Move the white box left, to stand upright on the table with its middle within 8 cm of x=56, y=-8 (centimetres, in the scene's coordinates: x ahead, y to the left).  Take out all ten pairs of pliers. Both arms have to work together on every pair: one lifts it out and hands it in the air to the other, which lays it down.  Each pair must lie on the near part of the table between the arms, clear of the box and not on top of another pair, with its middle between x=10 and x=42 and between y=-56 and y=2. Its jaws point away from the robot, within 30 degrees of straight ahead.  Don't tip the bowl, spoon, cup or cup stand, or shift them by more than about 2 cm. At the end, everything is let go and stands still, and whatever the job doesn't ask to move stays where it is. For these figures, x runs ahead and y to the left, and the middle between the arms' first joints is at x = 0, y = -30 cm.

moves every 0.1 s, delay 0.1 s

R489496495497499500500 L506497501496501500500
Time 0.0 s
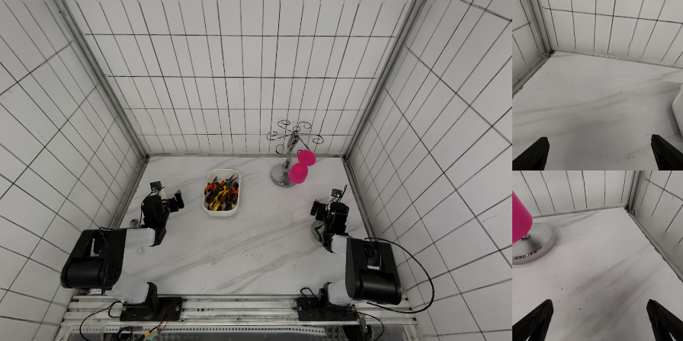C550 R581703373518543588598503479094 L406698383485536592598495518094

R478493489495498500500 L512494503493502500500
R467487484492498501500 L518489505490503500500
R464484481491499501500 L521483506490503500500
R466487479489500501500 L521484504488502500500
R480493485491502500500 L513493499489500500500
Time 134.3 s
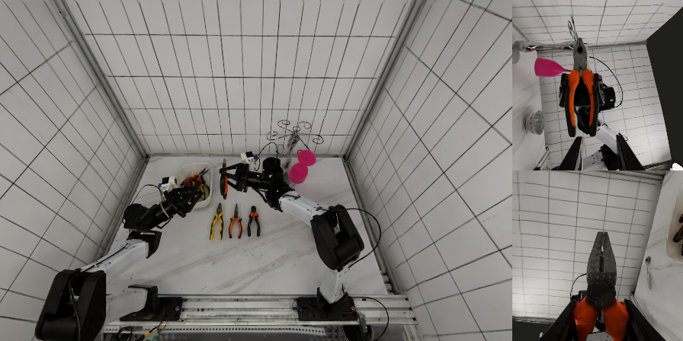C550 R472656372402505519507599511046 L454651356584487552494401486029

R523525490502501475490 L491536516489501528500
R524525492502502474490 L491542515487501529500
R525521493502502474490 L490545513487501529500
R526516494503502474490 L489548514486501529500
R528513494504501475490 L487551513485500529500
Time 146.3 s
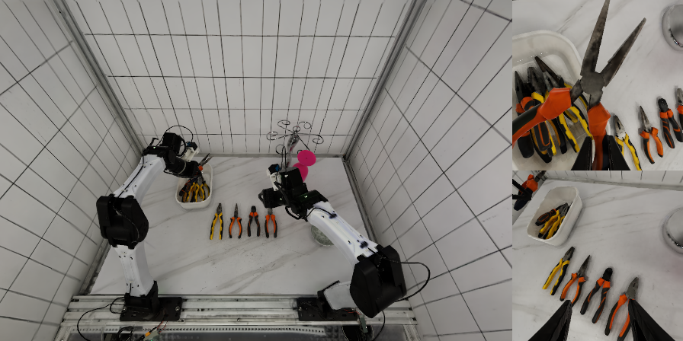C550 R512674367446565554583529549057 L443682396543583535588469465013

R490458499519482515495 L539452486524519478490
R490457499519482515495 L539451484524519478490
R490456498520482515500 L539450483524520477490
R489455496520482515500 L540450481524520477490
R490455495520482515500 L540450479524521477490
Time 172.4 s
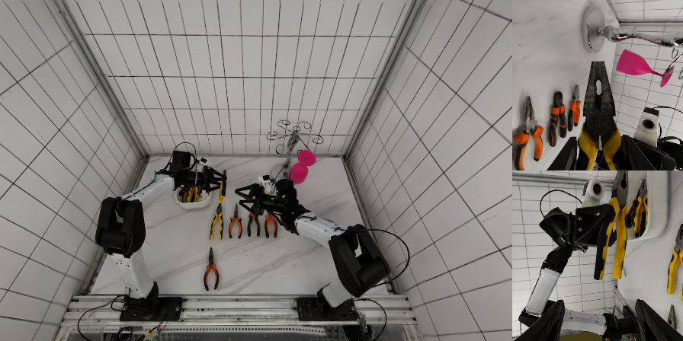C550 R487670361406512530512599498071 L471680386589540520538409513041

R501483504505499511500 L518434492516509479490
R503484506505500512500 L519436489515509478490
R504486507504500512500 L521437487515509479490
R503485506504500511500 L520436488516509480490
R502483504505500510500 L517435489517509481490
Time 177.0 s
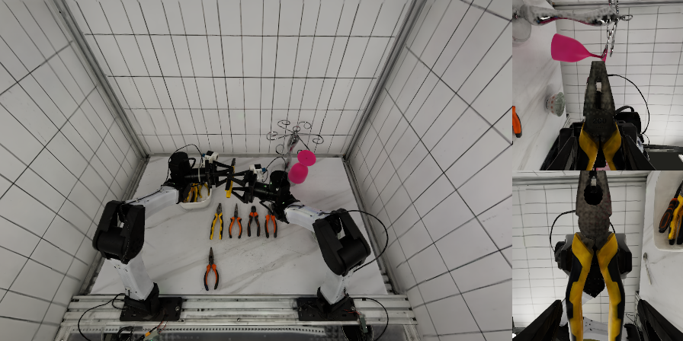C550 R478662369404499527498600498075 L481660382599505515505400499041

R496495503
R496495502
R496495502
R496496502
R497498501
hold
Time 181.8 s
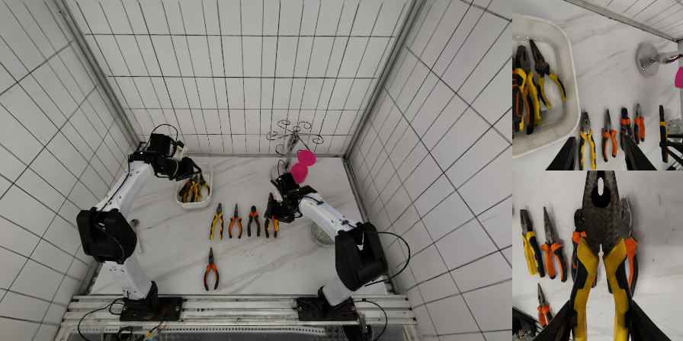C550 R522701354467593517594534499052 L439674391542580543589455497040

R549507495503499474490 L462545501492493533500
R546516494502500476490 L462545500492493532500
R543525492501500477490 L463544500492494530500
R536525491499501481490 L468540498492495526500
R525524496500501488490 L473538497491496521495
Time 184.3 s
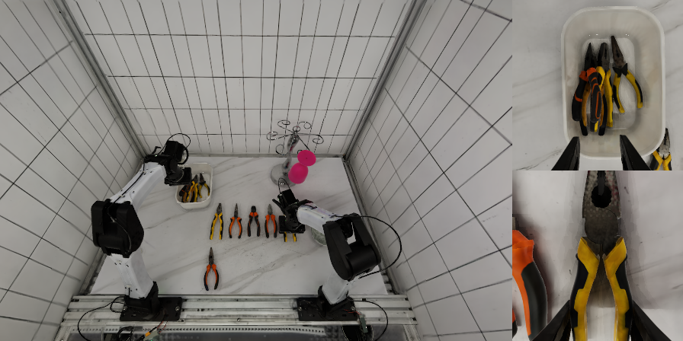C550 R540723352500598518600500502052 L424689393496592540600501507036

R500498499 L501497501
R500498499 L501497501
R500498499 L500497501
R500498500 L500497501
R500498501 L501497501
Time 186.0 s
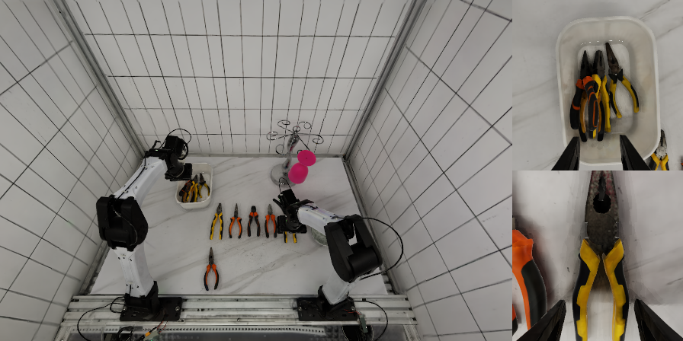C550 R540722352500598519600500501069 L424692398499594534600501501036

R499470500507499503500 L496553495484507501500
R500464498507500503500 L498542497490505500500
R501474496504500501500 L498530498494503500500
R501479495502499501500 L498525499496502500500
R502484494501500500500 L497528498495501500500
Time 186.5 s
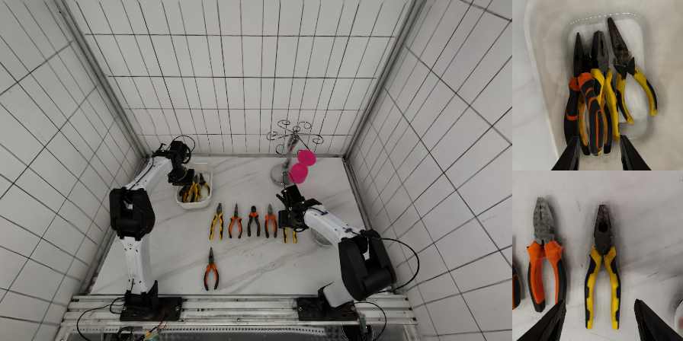C550 R539709354496595531600504501069 L424702399500597525600501496036

R502484494501500500500 L497531496495501500500
R501483496502499500500 L496532495494501501500
R500486497502499501500 L496530494494501501500
R500492496 L497526495494500501500
R500495496 L496524495494500501500
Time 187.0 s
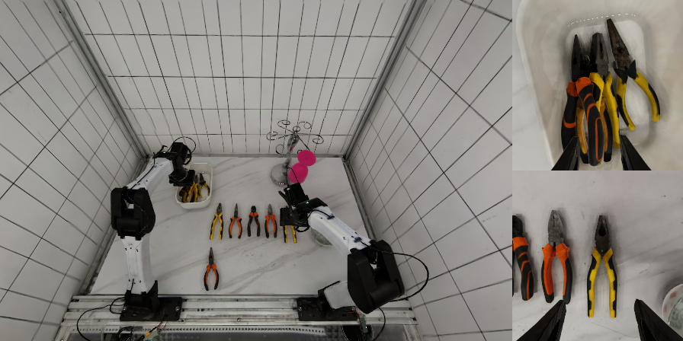C550 R540702353494593536600506501069 L424705400500597526600501495036

R500495496499499500500 L496524494494500501500
R499493497 L496523494494500501500
R499492497501499500500 L496522494495500501500
R499492498 L496522494494500501500
R499495497 L496520493495500501500
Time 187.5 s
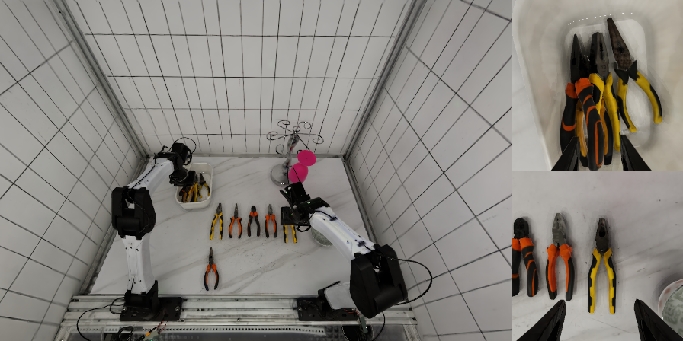C550 R540699353494592538600506501069 L424707399500597524600501496036

R499498497 L497513495496500500500
R499501497 L499505497
R498501498
R498501498 L501498500
R498501498 L501498500
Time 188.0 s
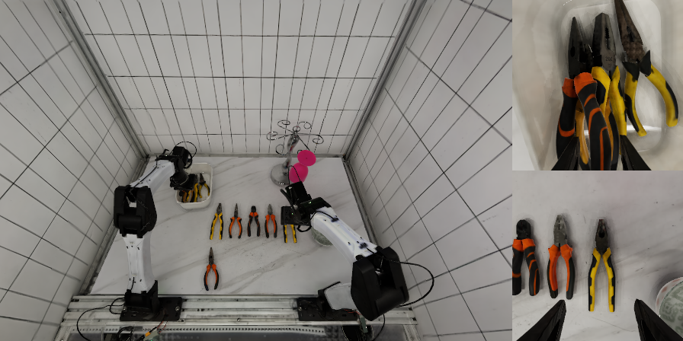C550 R540698353494592538600506501069 L423711398500598521600501496036

R498501498 L501498500
R498501498 L501498500
R499501499 L501498500
L501498500
L501498500
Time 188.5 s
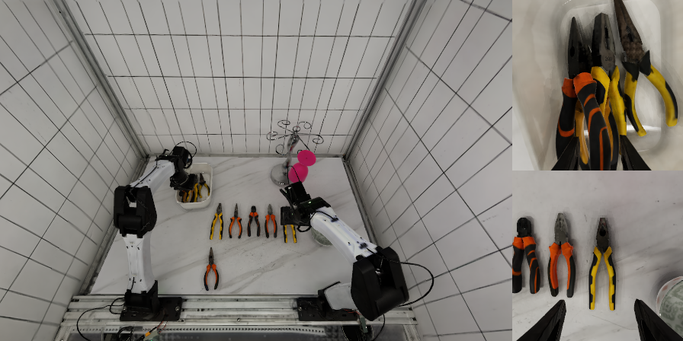C550 R540698353494592538600506502069 L423711398500598521600501496036

L500498500
L500498500
L500498500
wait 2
L500498500500500500465
L500498501500500500465
L500498501501500500484
L501498501501501500484
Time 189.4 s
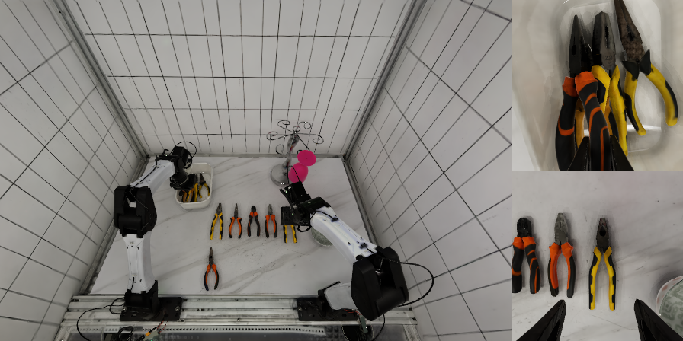C550 R540698353494593537600506502069 L423711398500598520600501496017

L500499501501501500485
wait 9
R496496502501502502500 L502487502503500500490
R493491504501503503500 L504475503506499500490
R489484506502505504495 L504460503510499501490
R485480506502506505500 L503446502513499503490
R487483503501507505500 L501445502514498503490
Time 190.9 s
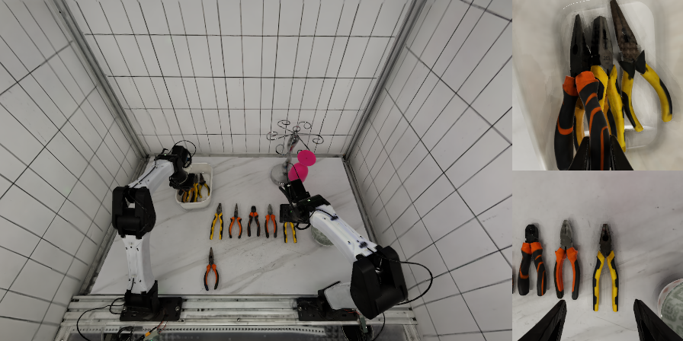C550 R537694355492591540600509500065 L423705398501597525600501494016

R489486502500507504500 L500445502513498505490
R490488501499508504500 L498450501510499506490
R489486502499508504500 L498451500508499507490
R489484503500508504493 L502446499509501509490
R489483504500509504493 L505439498512502511490
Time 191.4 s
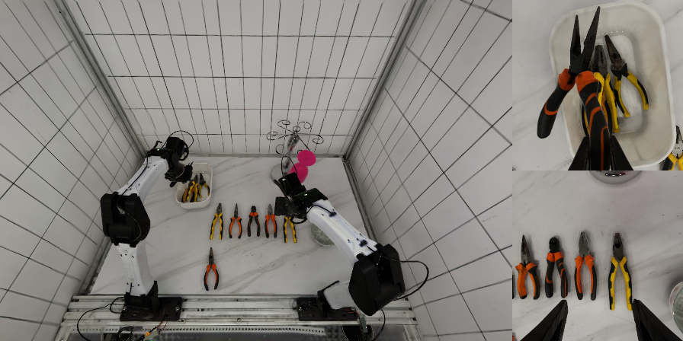C550 R532687357489590542599515494062 L424690398497594535599507492016

R490485503500508504500 L507439496513502511490
R488483504500509504500 L515449492515504514490
R487480504501510505500 L522461488517505516490
R485477506501511506495 L529474483519506519490
R485475506501511506495 L533481485521507520490
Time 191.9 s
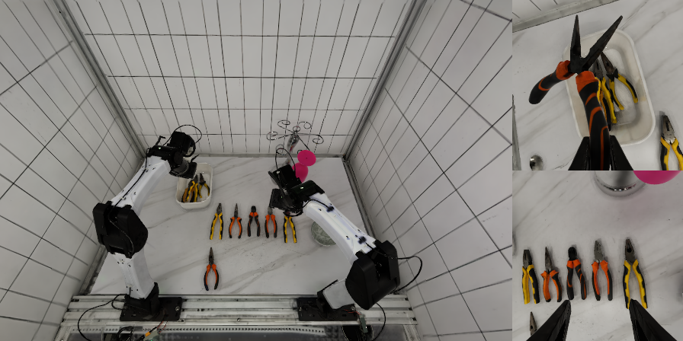C550 R526679360486588545597521487057 L432677393489588547596522482016

R487476507501512506500 L532481491524506519490
R487477506501512505500 L530478496527505519490
R488477506500512505500 L529474497529504518490
R488476506500512505500 L530472497529504517490
R489476506500512505494 L531470496530504516490
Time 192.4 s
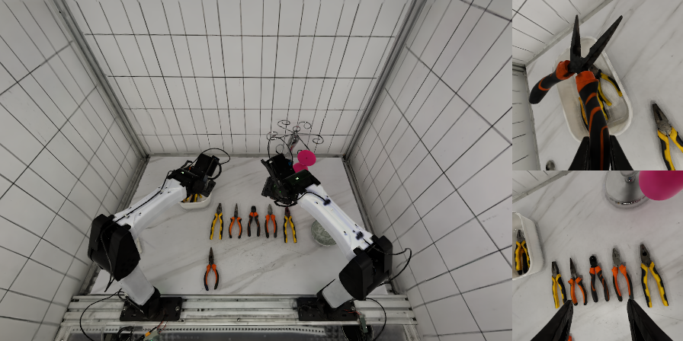C550 R519668364484585550593531478054 L448679382480574564582548470016

R490476505500512505494 L531470496530503516490
R491477505500511505494 L531470494530503515490
R492476505500511505500 L532468493530503514490
R493477505500511504500 L532467491529503513490
R493477505500511504500 L533465491529503512490
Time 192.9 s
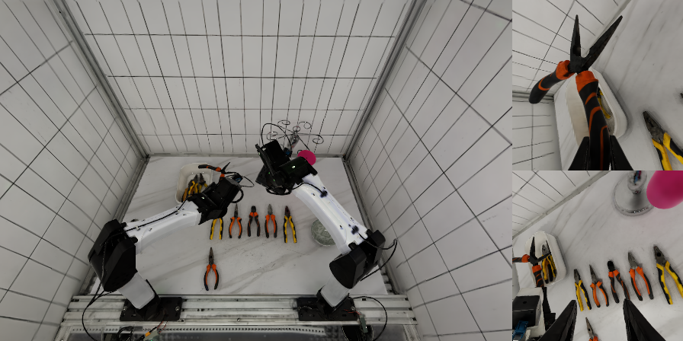C550 R513654369482582555586540469046 L466679374479550584559575470016

R497486502500509502500 L522465496525500507490
R499488502499509502500 L523466495523499506490
R499487502499509502500 L526468493523500506490
R498486504500508502500 L524472492520499505490
R497488504500507502500 L529475491517499504490
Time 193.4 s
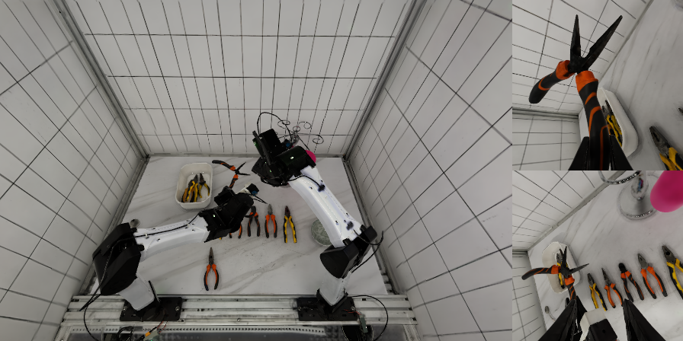C550 R510646371482580558581546463046 L477673370484530594545587480016

R498492503499507501500 L528476493514497503490
R498494504499506501500 L526476495512496501490
R498497503499506500500 L524474496511496499490
R500498501498505500500 L520473498511496496490
R500500501499504499500 L512477499509495494490
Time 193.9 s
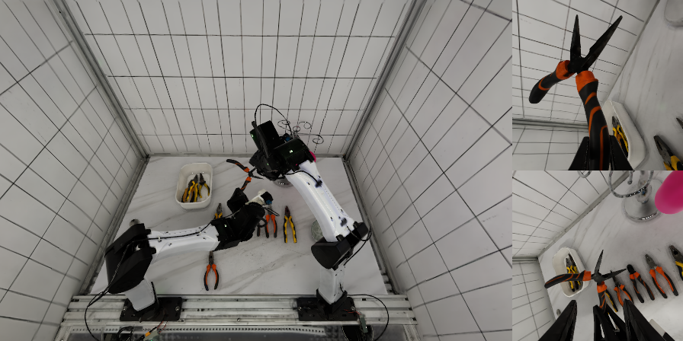C550 R508641373482578560577549459046 L488668366487518597533594487016

R501504501499503499500 L510480500508495494490
R501508501498503498500 L510482500507495493490
R501508502499502498500 L511482500506495493490
R500509503499502498500 L512483499506496493490
R500508504 L511484499505496493490
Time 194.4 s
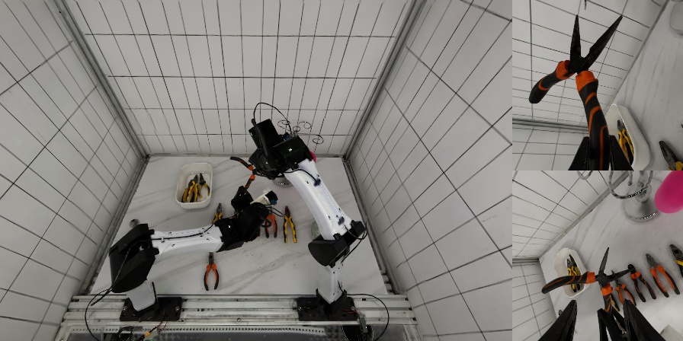C550 R508641374482578559576549458046 L492664366487515598532594490016

R500509505 L510486499505496494490
R500510505 L509488500504496494490
R500510505 L506490500504495494490
R499509505 L504492500504495494490
R499506505 L503493500504495494490
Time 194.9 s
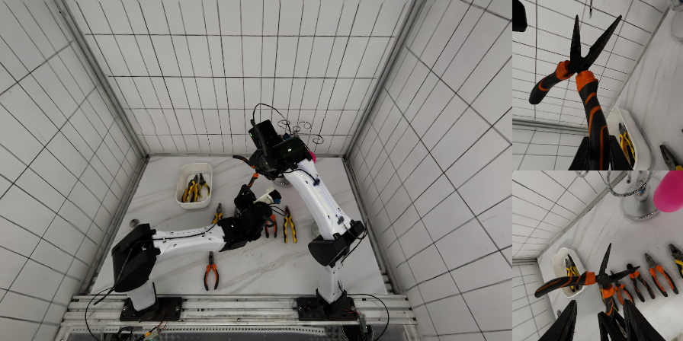C550 R508642373483579558576548457046 L494663365487514598532594491016

R499505505 L503493500503496494490
R500505505 L503493500503496494490
R500503503 L503494500503497494490
R499502502 L501496499502497495490
L500499500501498497490
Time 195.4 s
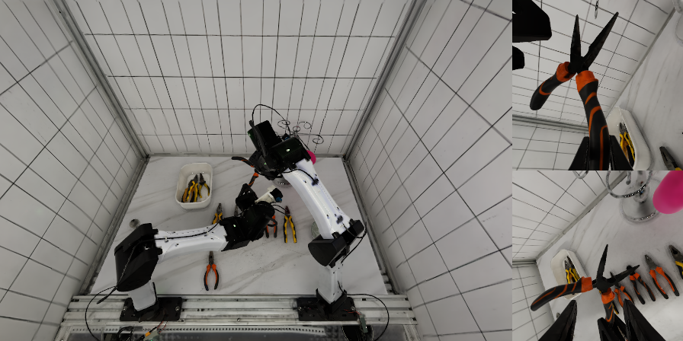C550 R508643375484579559576548457046 L494661365484512598535593494016

hold
hold
hold
hold
hold
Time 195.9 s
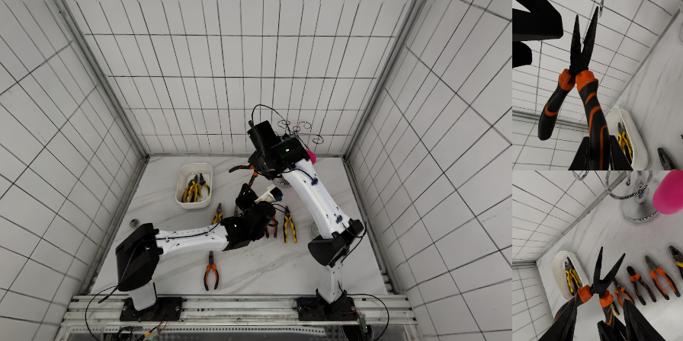C550 R508643375484579559576548456046 L494661365483511598538592496016

hold
hold
hold
hold
R499508506501505499495
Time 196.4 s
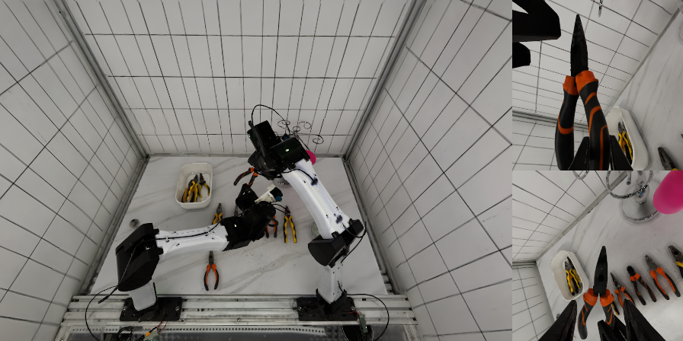C550 R508643375484579559576548456046 L494661365483511598537593496016

R498514511502509498495
R497515513503510498500
R498511515503508499500
R500507514503506500500
R501504513503504501500
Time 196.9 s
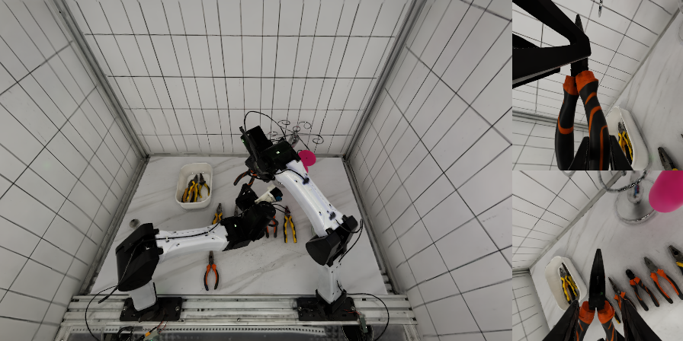C550 R506649377491579560574546451042 L494661365483511598537593496016

R502504511503503501500
R502504511502503500500
R503503511502503500500
R503502511502502501500
R503501510502502501500
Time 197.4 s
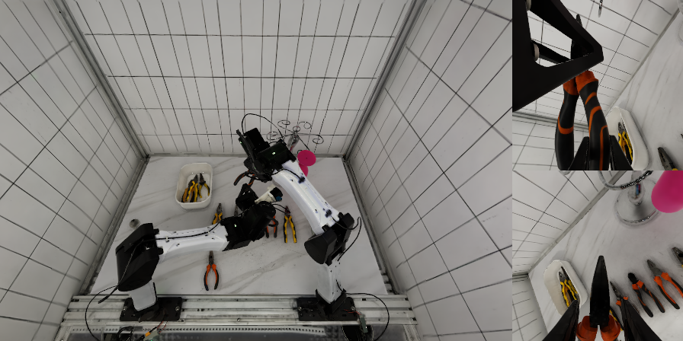C550 R505653380492579561573546450042 L494661365483512598537593495016

R503500507
R504499506
R505499505
R505499505
R506500504
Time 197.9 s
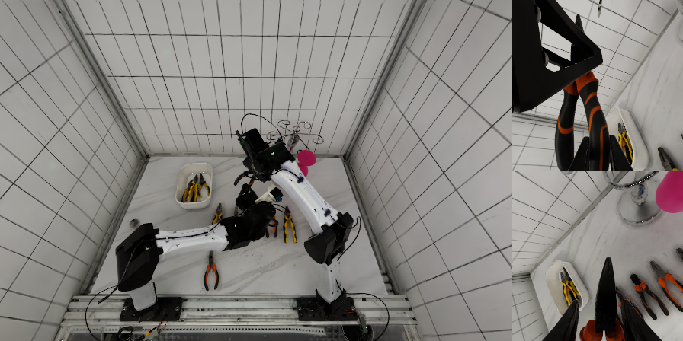C550 R504653381492578562573547450042 L494661365484512598537593495016

R506499504
R505499504
R504498503
R502498501
hold
hold
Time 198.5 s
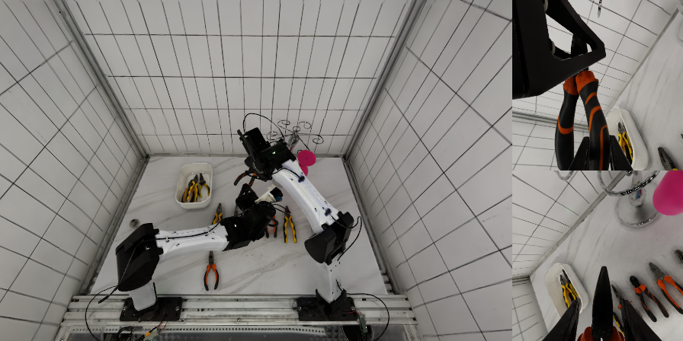C550 R506653382493578562572547449042 L494661365484512598537593495016

hold
R500499500501500500460
R500499500501500500460
R500499500501500500481
R499498500501500500483
R499498500501500500483
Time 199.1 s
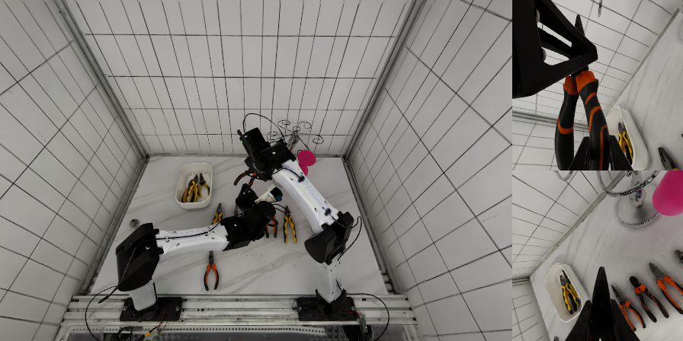C550 R506653382493578562572547449018 L494661365483512598537593495016

R499498500501500500483
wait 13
L500500500500500500516
L500500499500500500516
L500500499500500500514
R499500498
R499501497
R499501497498498501490
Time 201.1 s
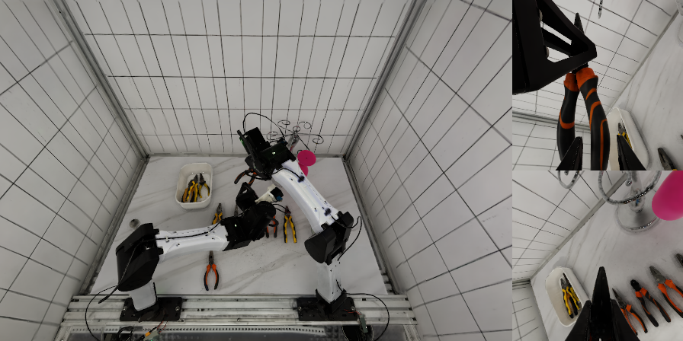C550 R506653383495577564572547449018 L495661365484512598537593495031

R498501496498498501490 L500500491
R498501496498498501490 L502499481
R498501496 L503497468
R499501497 L501494459
R500501497 L496490465501497499500
R501500498 L475491477500495496500
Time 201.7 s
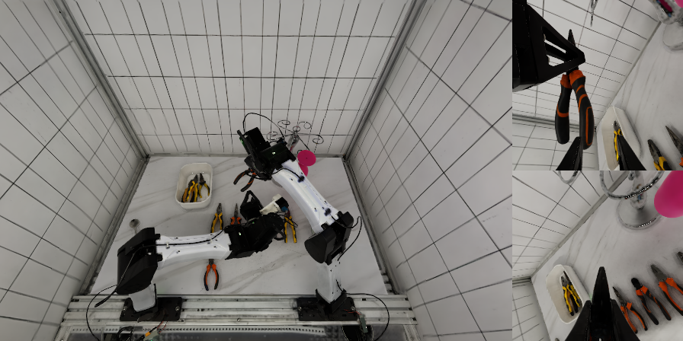C550 R506653383493577563572547450018 L500662354488513598536593492031

R502500498 L455495489498492494500
R501500499 L446498496497491493500
R501505494499498499490 L441504501496491494500
R501511490498496498490 L442511504495492495500
R501515486498495497490 L443515506493493495500
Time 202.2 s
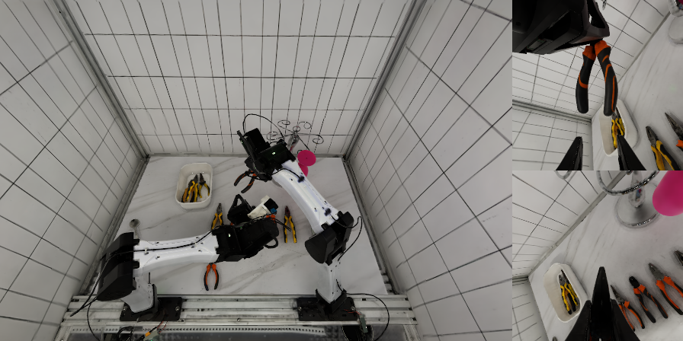C550 R507656381494580560574543449018 L485660351482517597546589493031

R499506492500496499490 L458511504495495496500
R496507489501494499490 L460510504494496495500
R494513484500491498490 L459512504494496494500
R495523477498488496490 L451514506493495493500
R493515483499490498490 L461511504494496495500
